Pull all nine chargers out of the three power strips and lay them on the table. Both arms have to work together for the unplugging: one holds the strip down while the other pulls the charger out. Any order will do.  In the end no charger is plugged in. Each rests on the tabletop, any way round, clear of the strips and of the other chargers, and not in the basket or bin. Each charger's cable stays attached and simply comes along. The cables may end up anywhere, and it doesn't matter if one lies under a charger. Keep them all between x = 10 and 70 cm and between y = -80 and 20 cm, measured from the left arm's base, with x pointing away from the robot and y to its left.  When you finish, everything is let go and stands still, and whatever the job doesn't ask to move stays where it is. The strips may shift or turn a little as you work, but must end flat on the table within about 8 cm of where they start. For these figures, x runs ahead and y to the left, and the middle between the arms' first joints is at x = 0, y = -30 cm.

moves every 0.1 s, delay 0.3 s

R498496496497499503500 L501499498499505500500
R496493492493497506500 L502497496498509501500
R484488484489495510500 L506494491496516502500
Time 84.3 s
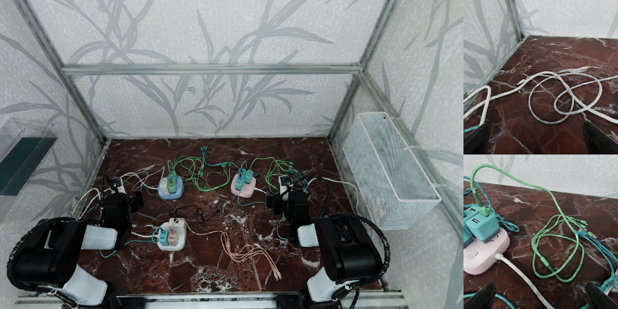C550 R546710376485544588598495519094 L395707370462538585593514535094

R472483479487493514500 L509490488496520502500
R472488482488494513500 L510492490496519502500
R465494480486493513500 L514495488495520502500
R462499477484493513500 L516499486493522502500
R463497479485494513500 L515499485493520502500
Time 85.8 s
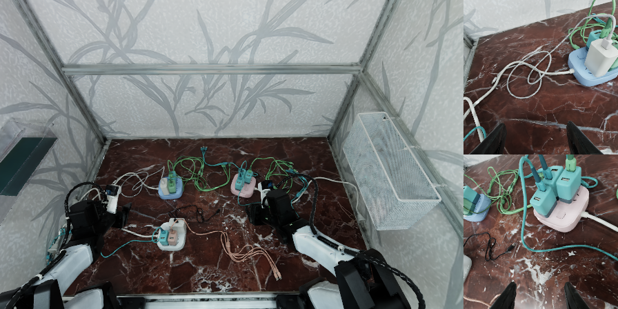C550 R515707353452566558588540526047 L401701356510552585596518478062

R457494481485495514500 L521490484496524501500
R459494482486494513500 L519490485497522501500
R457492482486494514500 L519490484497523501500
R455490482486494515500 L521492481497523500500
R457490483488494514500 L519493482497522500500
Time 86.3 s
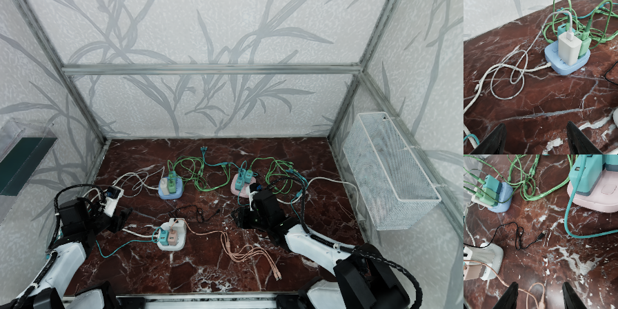C550 R501706346440567544579556523047 L404699351527557578588518456062

R455488484488494516500 L520494482496522499500
R452485484489494517500 L521495481496523499500
R454484487490494516500 L520495482496521498500
R452483486490494517500 L521495481496522498500
R450483486489494518500 L521496480496523498500
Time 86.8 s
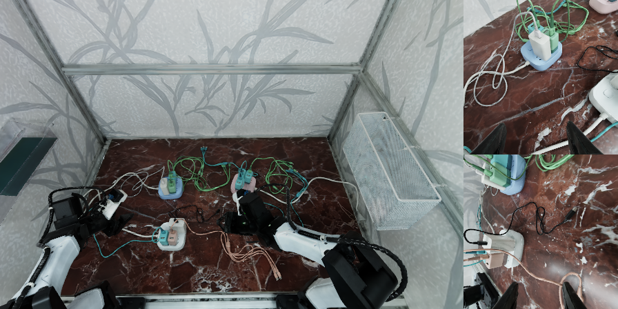C550 R488708338430566528571569515047 L409697346542562567575518436062

R453484486490494517500 L520495481496521497500
R451484486489493518500 L522496479496522497500
R451482487488493519500 L524497478495523497500
R456482489491494518500 L522496481496520497500
R463482491491494517500 L524497480495522496500
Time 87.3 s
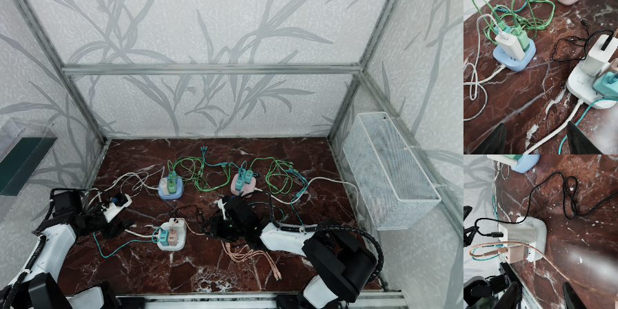C550 R473709331420559514560580506047 L413697341554567552558515420062

R469482494492494517500 L527497478494524496500
R476482497495495514500 L528499477493526496500
R481482497498495511500 L527499478493524496500
R486482498501496508500 L522499480494520497500
R488483498502496507500 L519499482494517497500
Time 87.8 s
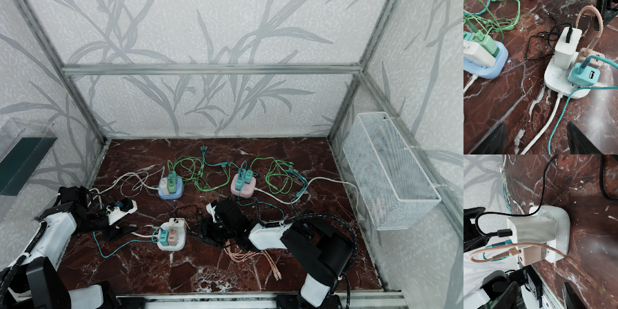C550 R463709328413549504549587495047 L418699336563571532535511407062

R489486498502496505500 L515500484495515497500
R490487498502496505500 L513501486494513498500
R491489499502497504500 L512501486494512498500
R495494499501498502500 L511499488494511499500
R498499499 L510500488493512499500
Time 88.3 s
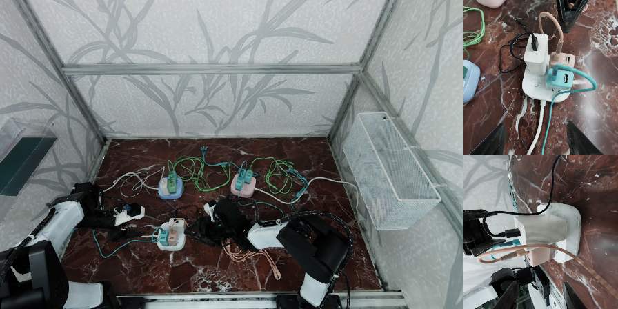C550 R461706328410544502544590495047 L424700333568571515514508401062

L509500489492513499500
R500502500 L508500489493510499500
L506498488494507498500
L505496488495504498500
L504496489494502497500
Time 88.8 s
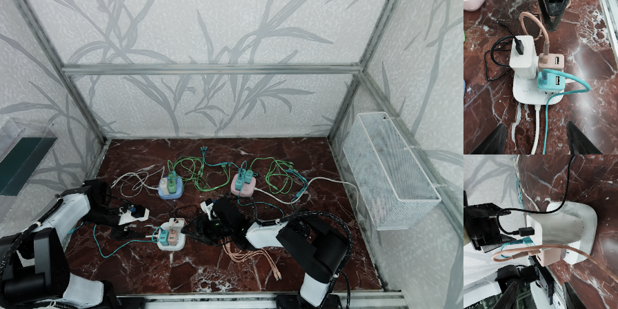C550 R459704327409542501542591497047 L426702333568573504500505400062

L504496490494501497500
L504495490494501497500
L504496492495501498500
L504496494496501498500
L503498496497500498500
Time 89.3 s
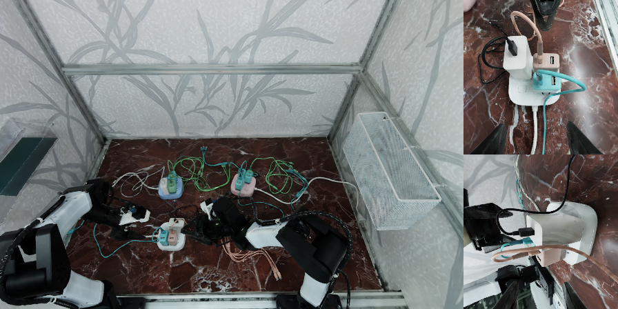C550 R459704328409542501542591497047 L426702332568573501497504400062

L502499497
L502499499
hold
hold
hold
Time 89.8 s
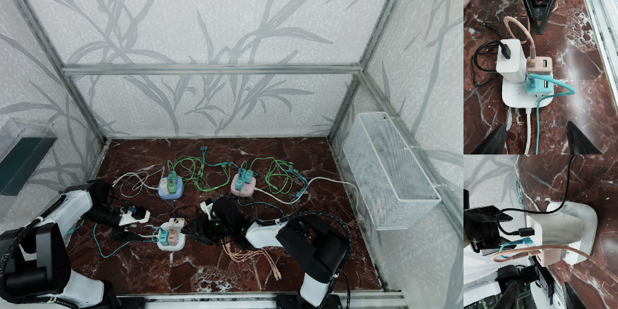C550 R459704328409542500542591497047 L427701330569572497496500400062

hold
hold
hold
hold
hold
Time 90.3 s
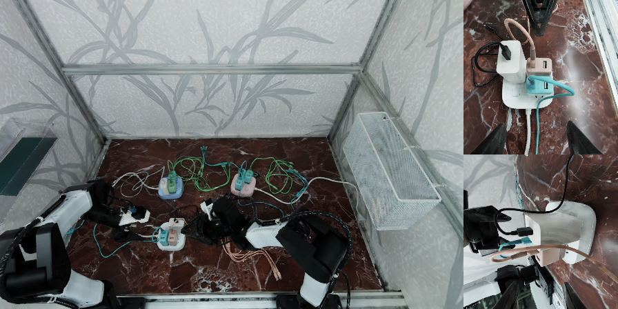C550 R459704327410543500543590496047 L427701330570572498497500400062

R497502499 L502503500
R493504499 L504505499
R484511497 L511512498
R476515497 L516518498500501500500
R473519498501502502500 L521522499
R473518500502503503500 L522524502
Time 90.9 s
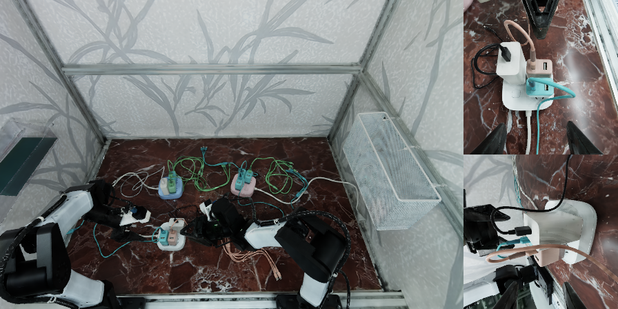C550 R458706326410544499544590496047 L429702330570571497496500400062

R481512504502504504500 L521524505503498501500
R487506506502504505500 L520523507503497501500
R495509506501504503500 L515517510503497500500
R498515505500503502500 L511513511503497500500
R501514504 L505507510503497500500
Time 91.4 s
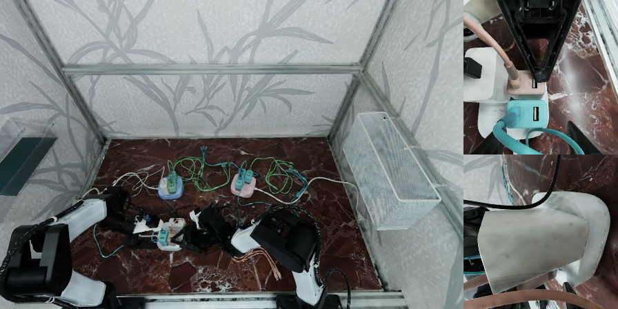C550 R449715324410544499544590498047 L438711326569572493492498400062

R503513502498503499500 L502504507502497500500
R505514500497503497500 L500502505501498500465
R506514500497502496500 L500502504501498500465
R506514500497502496500 L500502503501499500481
R506514500497502496500 L500502501500499500486
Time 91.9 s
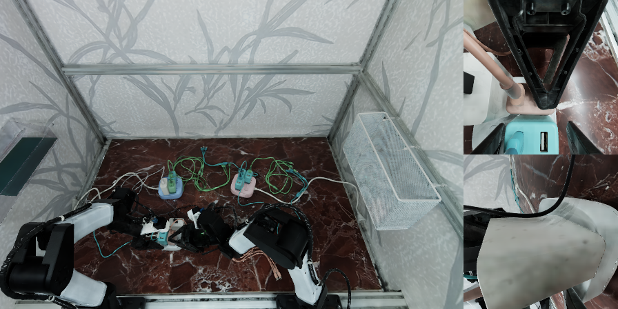C550 R447715325408539500539592500047 L440714328570572496494500400046

R506514500497502496500 L500502501500499500486
R506513500498502496500 L500502501500499500486
R506513500498502496500
R506513500498502496500
R513524496494502491500 L500500500
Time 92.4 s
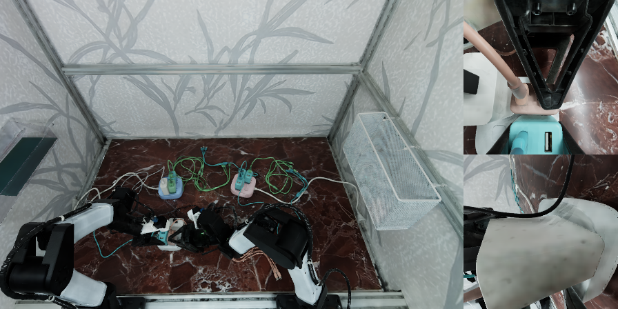C550 R447715325408539500539592499047 L440714328570572496495500400041

R520534492491503486500 L500498501
R527544488488503480500 L500496501
R532551484486503476500 L500494501
R534553483485503475500 L500494501
R533552484486503477500 L500492501
R532552485487503478500 L500490501
R532552485487503478500 L500487501
R532552485487503478500 L500485501
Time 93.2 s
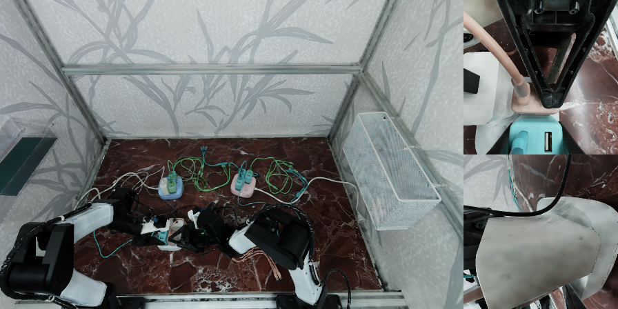C550 R447715325409541500541591498047 L440714328570572496495499400041

R532552485487503478500 L500482502
R532552485487503478500 L500479502
R532552486487503478500 L500475503
R532552486487504478500 L501473503
R532553487487504478500 L502472503
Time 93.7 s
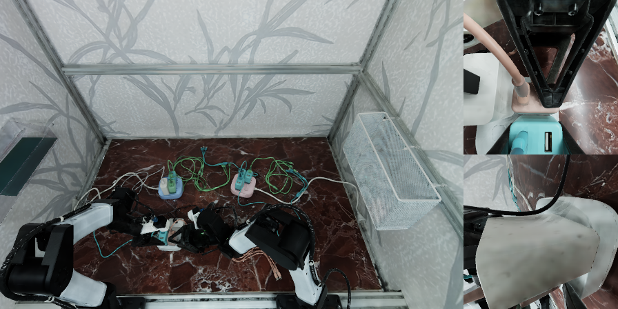C550 R447715324409541500541591498047 L440714328569572496495499400041

R532553487487504478500 L503471503502500498490
R532552487487504479500 L502476503
R532552488487504479500 L502481501
R532552487487504479500 L501483501
R532552487487504479500 L501485502
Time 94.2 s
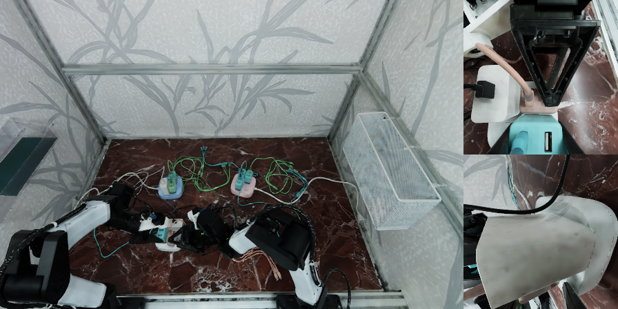C550 R447715324409542500542591498047 L440708328569573497496499400041

R532552487487504479500 L502487503
R532552487487504479500 L502488504503501498490
R532552487487504479500 L502489504503501498490
R532552487487504479500 L501489504503501499490
R532552488487504479500 L502489504503501499490
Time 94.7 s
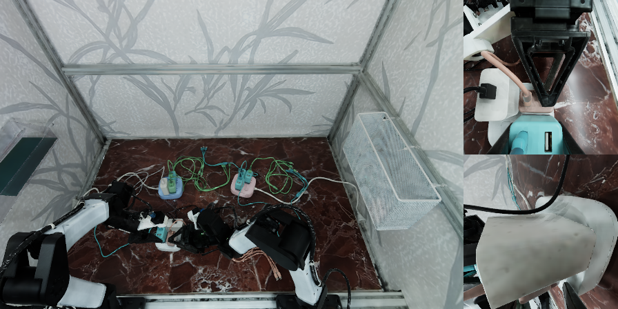C550 R447715324409542499542591498047 L440706328569573496496498400041

R532552487487504479500 L502490504503500499490
R532552487487504479500 L501493502
R532552487487504479500 L501497501
R532552487487504479500
R532552487487504479500
R532552487487504479500
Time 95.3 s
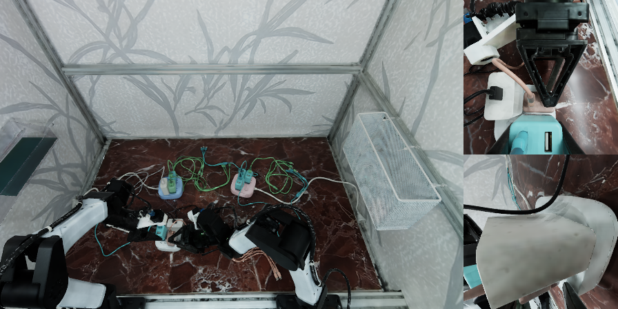C550 R447715324409542499542591498047 L440704329569572497496500400041

R532552487487504479500 L497499501499498504490
R532552487487504479500 L492498500498496508490
R532552487487504479500 L481499498497492515490
R532552487487504479500 L469503494495489523490
R532552487487504479500 L458511490493486528490
R532552487487504479500 L452516487492485531490
R532552487487504479500 L449520485491484533490
